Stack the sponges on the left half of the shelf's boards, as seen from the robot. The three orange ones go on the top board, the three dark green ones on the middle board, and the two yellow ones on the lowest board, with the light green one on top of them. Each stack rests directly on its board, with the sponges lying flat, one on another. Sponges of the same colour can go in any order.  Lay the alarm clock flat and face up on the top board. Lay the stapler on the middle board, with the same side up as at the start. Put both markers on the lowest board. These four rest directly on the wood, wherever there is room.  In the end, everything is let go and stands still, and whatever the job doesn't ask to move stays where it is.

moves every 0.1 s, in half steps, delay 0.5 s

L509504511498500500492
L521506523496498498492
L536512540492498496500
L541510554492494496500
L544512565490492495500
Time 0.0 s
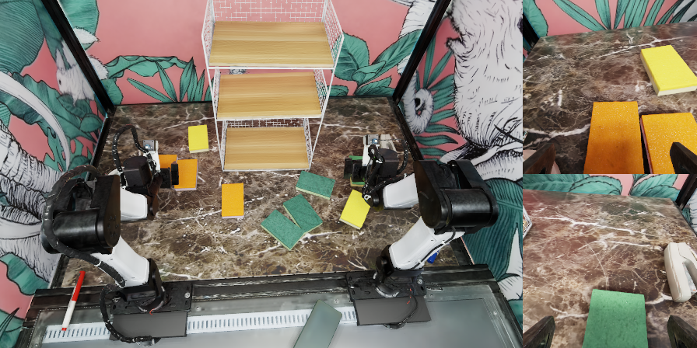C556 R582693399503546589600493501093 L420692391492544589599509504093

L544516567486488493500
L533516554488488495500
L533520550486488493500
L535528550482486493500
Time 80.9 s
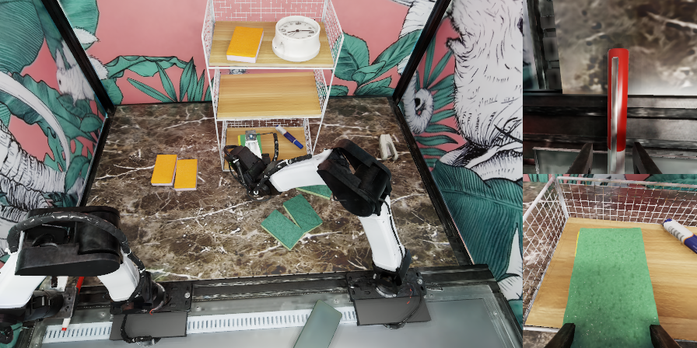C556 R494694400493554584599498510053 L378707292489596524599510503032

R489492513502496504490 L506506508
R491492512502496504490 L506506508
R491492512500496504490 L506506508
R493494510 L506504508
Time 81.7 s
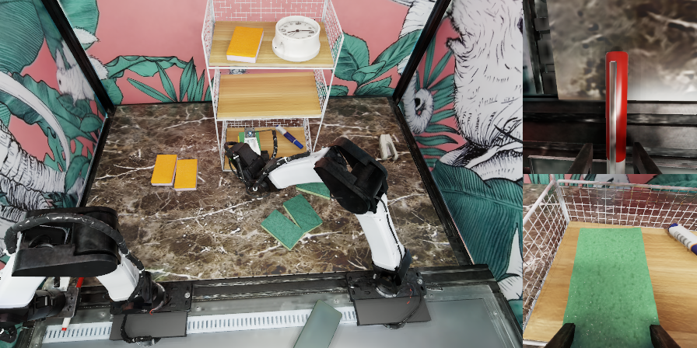C556 R493694403492553584599498511053 L378708293489596525599511503032

hold
hold
R500500500502500500528 L500500500500500500468
R500500500502500500528 L500500500500500500468
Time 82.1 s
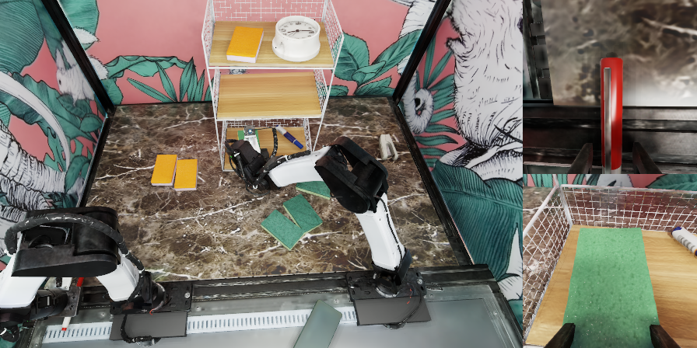C556 R492693405490553584599500512053 L378709294489596526599510502032

R500500500500500500524 L500500500500500500486
R502502498 L500500500500500500486
R502504498 L500500500500500500486
R504504498
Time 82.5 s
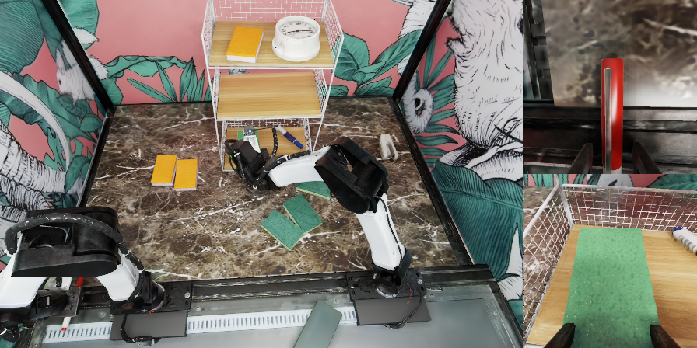C556 R492693404490553584599500512054 L378709294489596526599511502023

R504496492 L502484500
R505490484 L504470502500502500490
R506482470 L519458523500510498490
R504476458 L528448544500518500490
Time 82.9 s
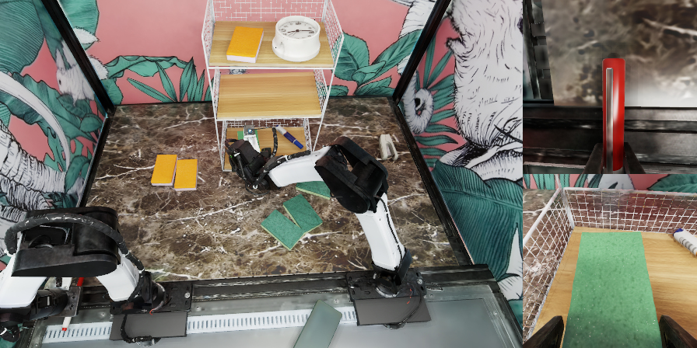C556 R491693405489553584599501512079 L378709294489596526599511503015

R517470451 L541452560500524498490
R521460449 L550460567500526494490
R529458456506504504500 L553470561500522492490
R540462466508506504500 L557478561500522492490
R550468469508506504500 L561482559500520492490
R552468473508506506500 L561486557500520492490
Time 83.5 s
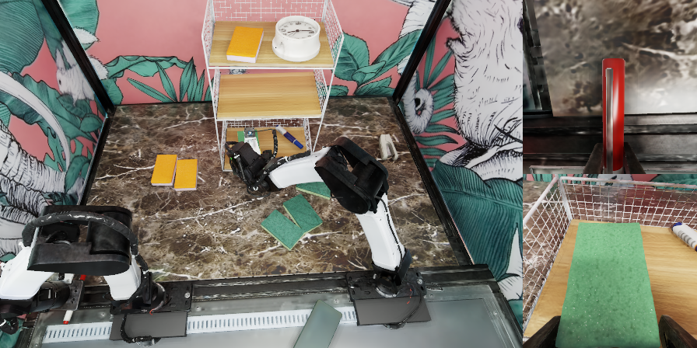C556 R492695402490555583599498513079 L381704299491596527599511495015

R561464479510506509500 L561488557500518492490
R567460486511506511500 L561488557500518494490
R563462491512506509500 L551490549500514496490
R566466498512506509500 L551490547500512496490
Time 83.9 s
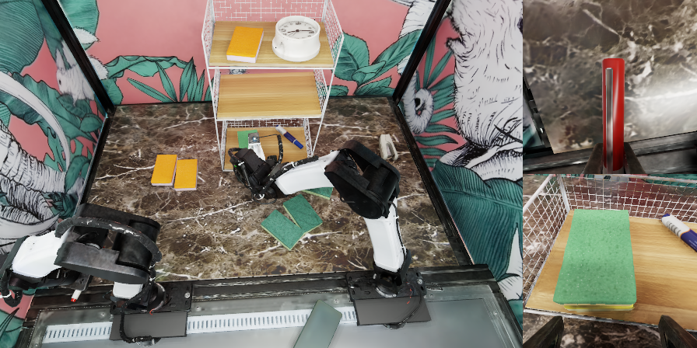C556 R497694396491555583599497513079 L388700310496596528597510478015

R568468498512504509500 L553492549502512498490
R560472495510502507500 L546492543502510500490
R562472497510500507500 L546492543504512502490
R562472499510498509500 L545492547506512504490
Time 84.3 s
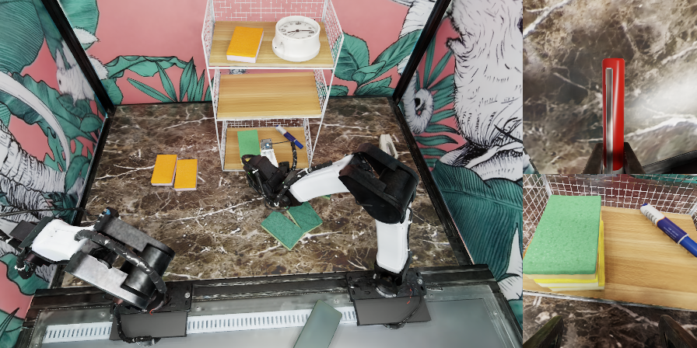C556 R507694391492555583599497512079 L398698321504596529592508462015

R556476499510498507500 L538494540504510504490
R558476501510498507500 L540494542506508506490
R558476501510498507500 L539492548510508509490
R552478501510498507500 L534492544509508511490
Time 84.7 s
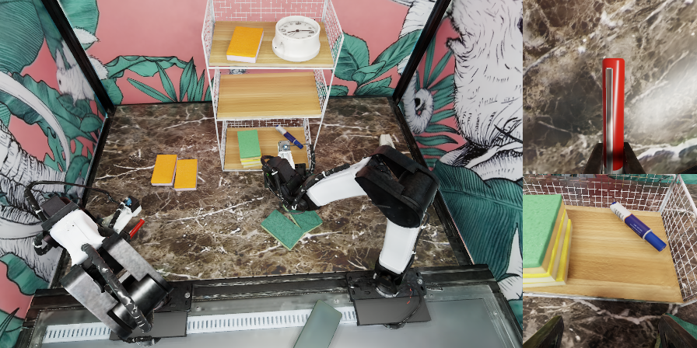C556 R519693390495553585600497508079 L408697329509595529587506451015

R556478503510498507500 L536490546511508511490
R556478505510496507500 L537490550513508513490
R552480503508496506500 L533490548515508513490
R552478505510496507500 L537492550517508513490
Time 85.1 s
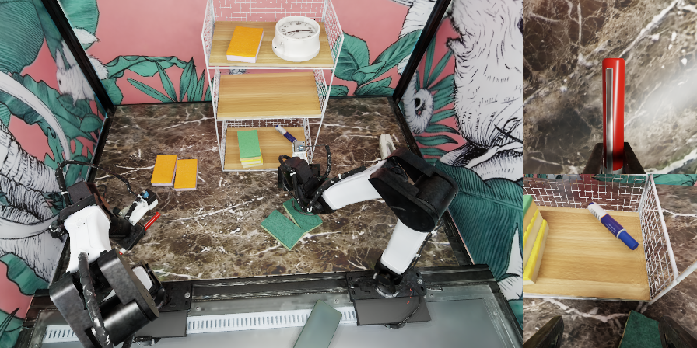C556 R530693390496552585600497507079 L418697336514595529581506441015

R550478507510494507500 L539490554519506513490
R550482505510494507500 L543490556519508515490
R550480507510494505500 L547488561521508513490
R544480508510494505500 L548486565525508513490
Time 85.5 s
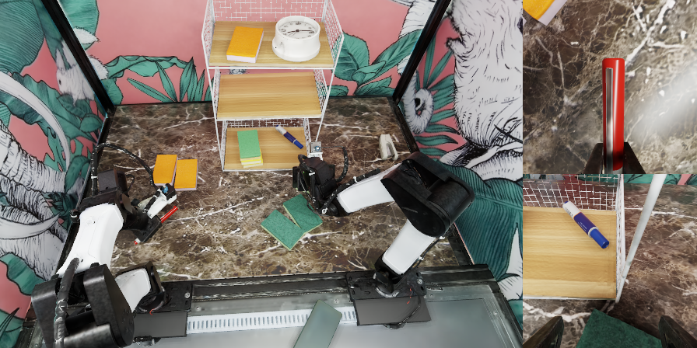C556 R541694390498551586600497504079 L428696341517594530573509432015

R545478511512494505500 L556482571529510514490
R530478506510494505500 L537478564527504512490
R528480506510492505500 L536474570530504510490
R532478510512492505500 L546468577532506508490
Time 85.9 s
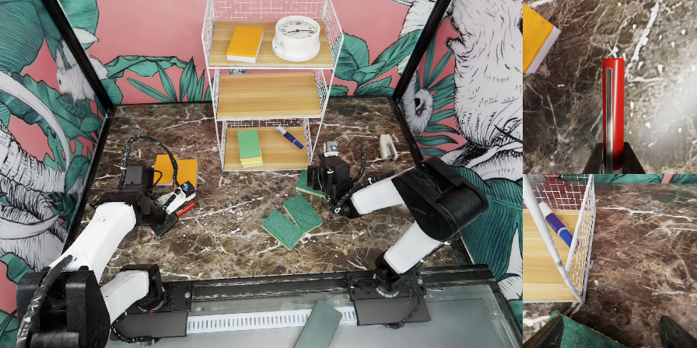C556 R552695391499551586600498502079 L438697346518593532564514424015

R547482513512496503500 L564466582536512510490
R534482508510494503500 L552462575534508506490
R528484508510492503500 L552460579536506506490
R532488508508492502500 L560458581536508506490
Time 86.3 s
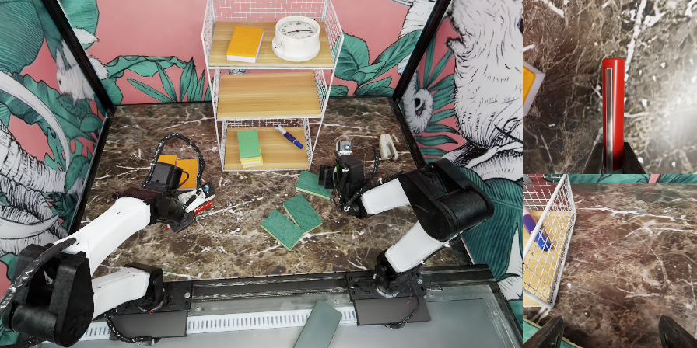C556 R561695393500550587600498501079 L448699350517592534555520419015

R545492511508494502500 L575460584538514506490
R532496508506494500500 L560460575534510502490
R528500506504492500500 L560458577536510502490
R530498508506492500500 L566458578536512504490
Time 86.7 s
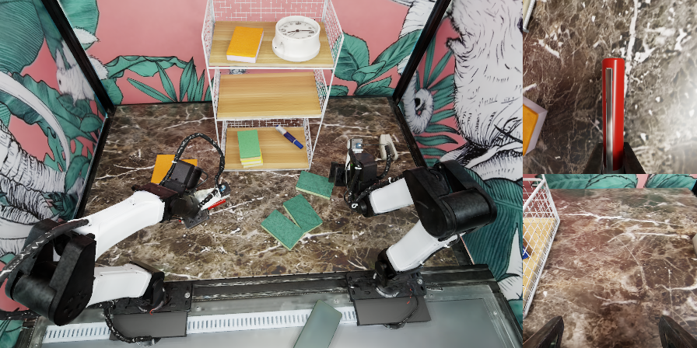C556 R569694395501548588600499499079 L457699355518591538545527415015

R545496513506496500500 L582458583538518504490
R531494512506494500500 L566458572534514502490
R527490516508492500500 L566456574536512502490
R529484522510492501500 L572456574536514504490
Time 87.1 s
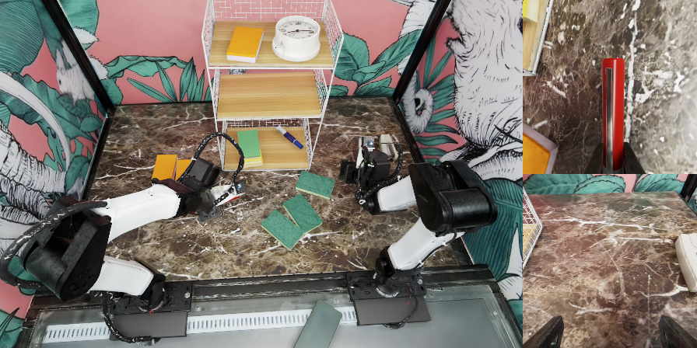C556 R577694397502547588600499498079 L467699360519588543536534413015

R543482524510494501500 L588458577538518504490
R531480522510494501500 L568458568534514502490
R529480522510494501500 L566456570536514502490
R531484522510492501500 L572454572536516502490
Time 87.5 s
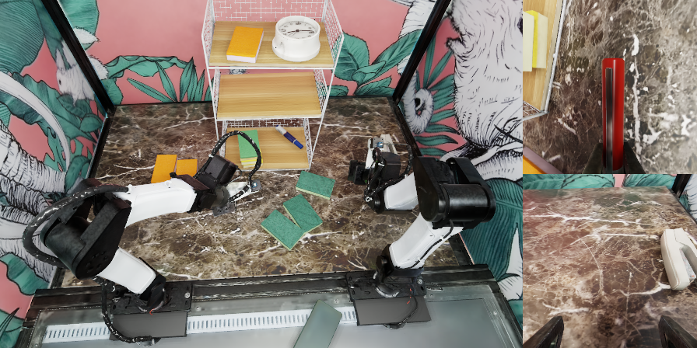C556 R585696397503548588600499497079 L478699366522585547527541413015

R545488525510494501500 L588456577538520502490
R533486520510494499500 L572456566534514500490
R529484522510494499500 L571456564534514500490
R531482522510492499500 L574456566534516502490
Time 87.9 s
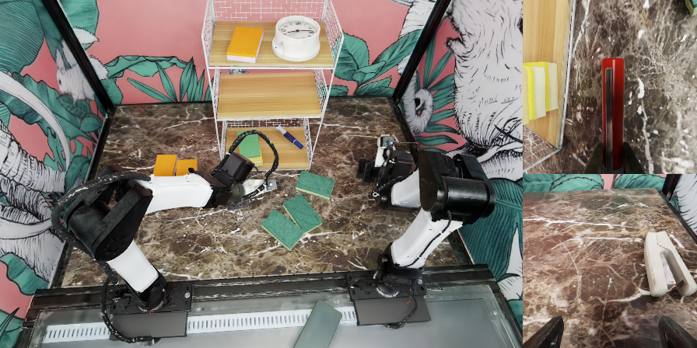C556 R593697400504547588600500495079 L488699371525582551516549414015

R541484524508494498500 L582456571534518502490
R535486520508496498500 L573458562532514500490
R521488517506494500500 L561458555530512500490
R513492513506492500500 L551458551528508500490
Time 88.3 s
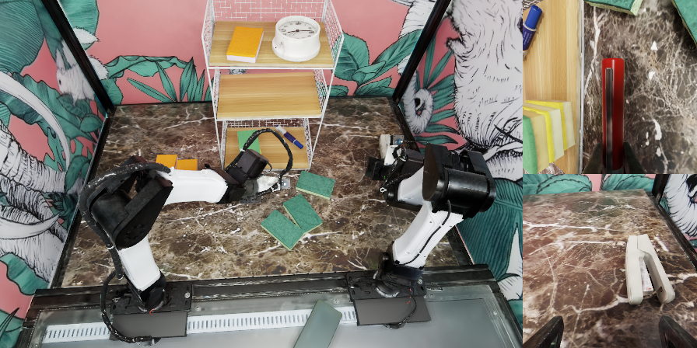C556 R601697402505546589600500494079 L499698376529578555505556417015

R513490513506494500500 L547460551528508498490
R511492511504494500500 L541460548526506497490
R505490510506494500500 L536462544524504497490
R506490508504494500500 L534462540522502497490
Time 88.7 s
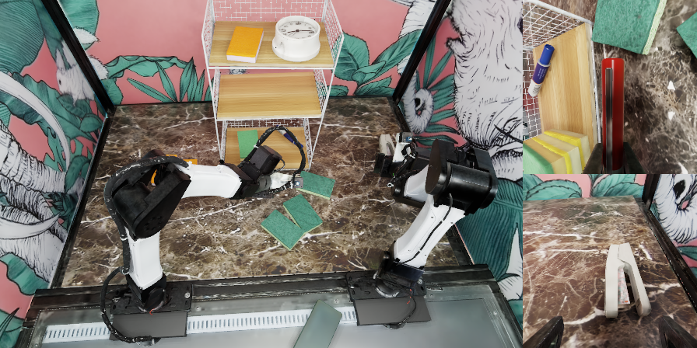C556 R608697405506544590600500493079 L509698381534575557495562422015

R504492506504494500500 L532460540520502495490
R506490508504496500500 L532462538520500495490
R506494508 L530462540520500495490
R502494506 L526464537520500495490
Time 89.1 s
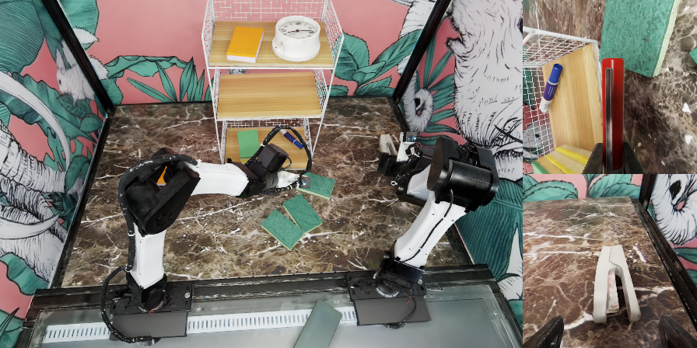C556 R611697406506543590600500493079 L515697384536572559489566426015

R500494504 L520464535518498495490
R496494504 L516464533518496495490
R496494504 L514464533516496493490
R494494504 L514464531516496493490
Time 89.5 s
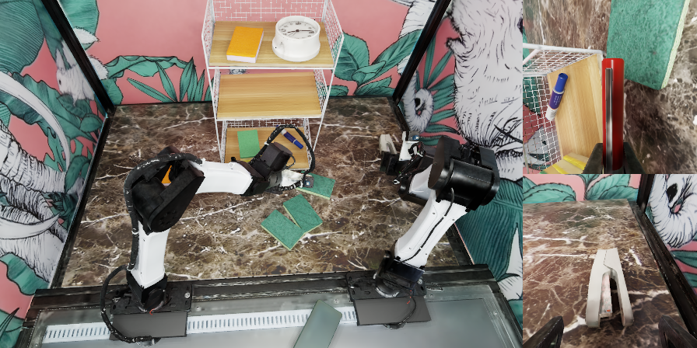C556 R613697407506542590600500493079 L518697386537571560487568428015

R496494504 L514466531516496493490
R496494502 L513468527514496495490
R498494502 L507478518510496497490
L501490510506498498490
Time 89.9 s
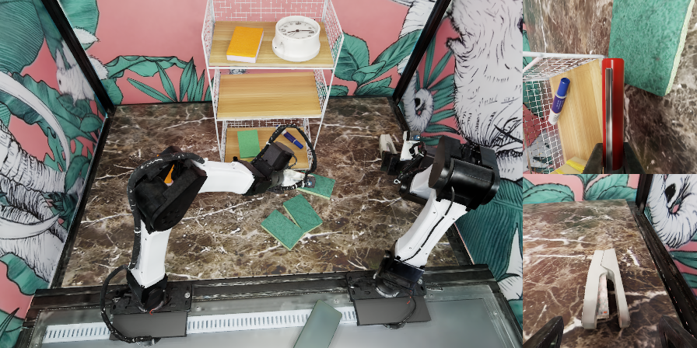C556 R614697407506542590600500493079 L519697386538571560485568429015

hold
L498504498
L498506498
L498506496
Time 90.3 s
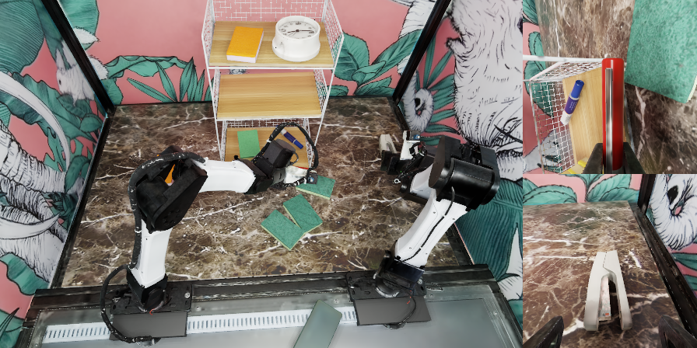C556 R613696407505542591600500495079 L521693389539566564488573432015

L498506496
L498504496
L498504496
L498504496
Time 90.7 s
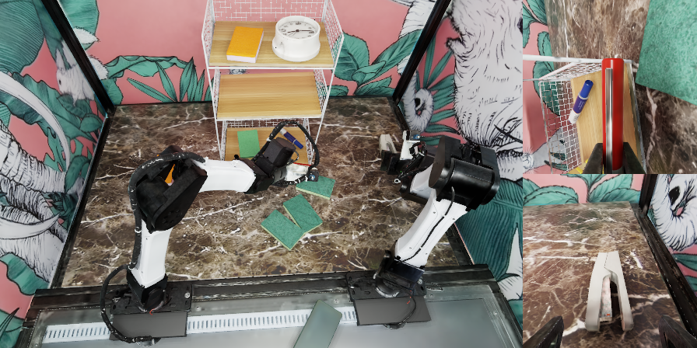C556 R613697407504542591600501495079 L521692391539564566489575434015

L498504496
L498504496
R500504504502500498493 L498512506
R500510508502500498493 L495520514
R499518512502500498495 L494530528
R499528516 L498532542
R497534518 L499526560
R497532518 L504512566504500494490
R497526518 L509500563504502492490
R495522518 L511492553504504492490
R495520516 L512490545504504492490
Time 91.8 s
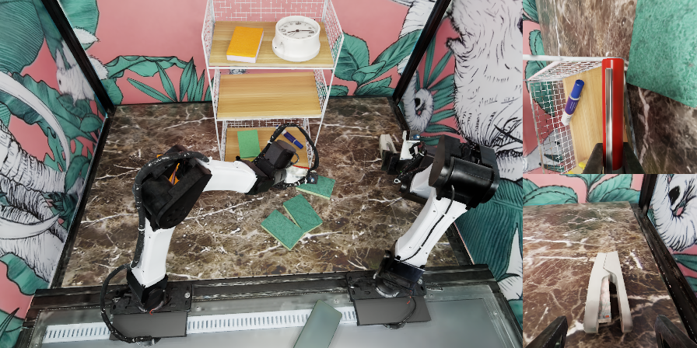C556 R614697408504541591600501495072 L521697391538566565487573433015

R495518514 L510492539504504494490
R493518512 L510492535504504494490
R493516510 L508494531502502494490
R493518510 L506492530502502494490
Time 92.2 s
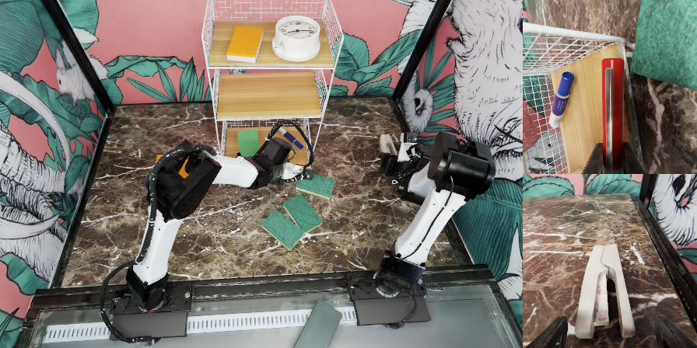C556 R614702410504542591600500495072 L519703399536567565487572432015

R494518508 L506492530502502494490
R494520508 L504492530
R492516506 L505492524
R494514504 L505492518
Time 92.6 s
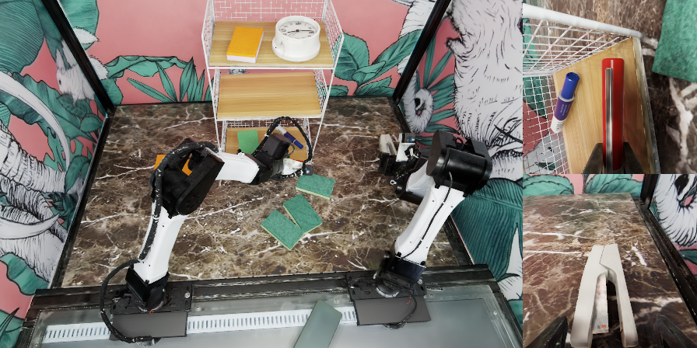C556 R614704412504541591600500495072 L520704404537567565487573433015

R494510504 L505490512
R494510502 L505488512
R494512502 L505488512
R492512502 L505488512
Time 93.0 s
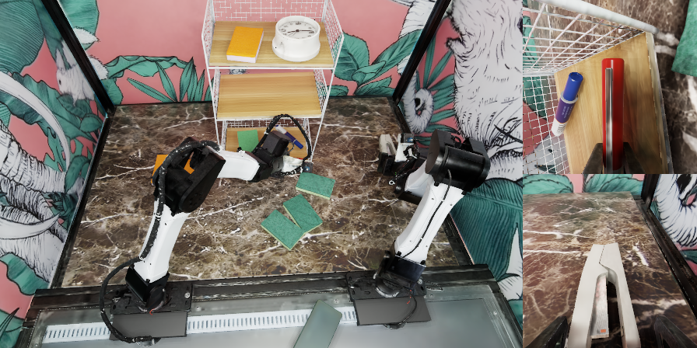C556 R614705413504541591600499495072 L520704406537566565488573433015

R494512500 L503492510
R496506500 L500496506
L500500502
hold
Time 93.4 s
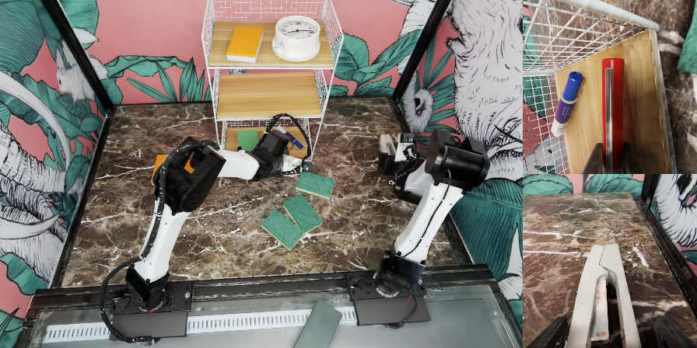C556 R614705413505541591600499495072 L520704407537566565488573433015

hold
R498504498
R498504498
R498502498
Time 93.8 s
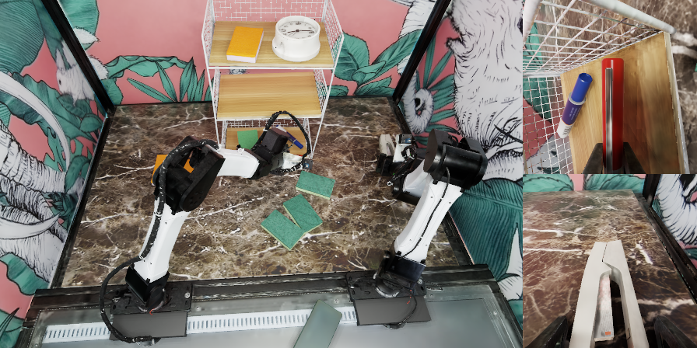C556 R613707413505541591600500495072 L520703408539565565488574433015

R498502498
R498502498
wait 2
R498502498500500502460 L500500500500500500515
R498502498500500500460 L500500500500500500515
R498502498500500500460 L500500500500500500513
R500504498498500500466
R500504498498500500468
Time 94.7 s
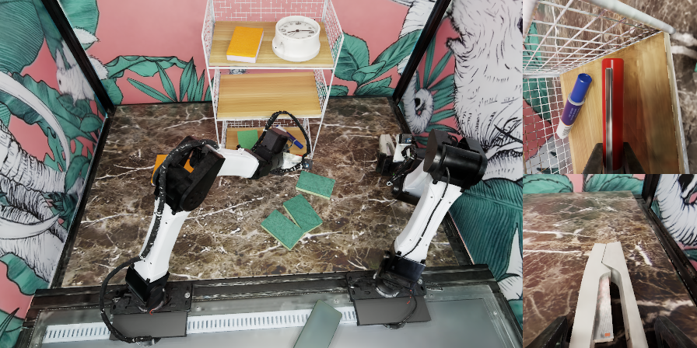C556 R614707414505541591600500495072 L521703408539565565488573433015

R498504498498500502468
R498504498498500500468
R498488496 L495492490
R496474494 L487484481
